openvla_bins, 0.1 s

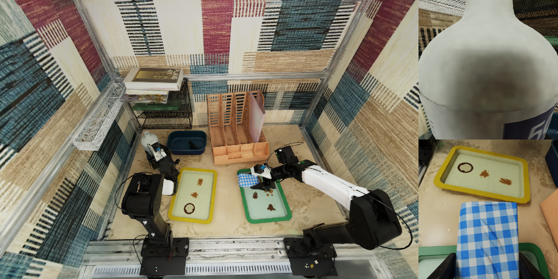R 197 188 811, -81 36 47, -2 -81 58, 59. L -281 47 884, -63 -62 47, 77 -48 41, 66. Camera 882, -3 -66 -75

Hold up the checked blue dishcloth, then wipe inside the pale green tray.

135 128 129 129 131 124 51 118 127 133 128 123 121 72
